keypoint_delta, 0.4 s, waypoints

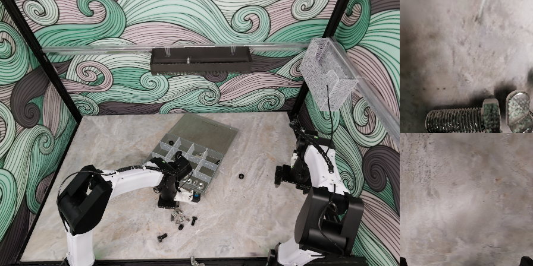R 313 763 384, -1 100 -1, 96 0 -29, 93. L -125 865 373, 0 100 0, -9 0 -100, 25. Camera 881, -1 76 65, 100 2 0

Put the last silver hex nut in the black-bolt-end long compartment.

R500500500 L501423502503500524499500476
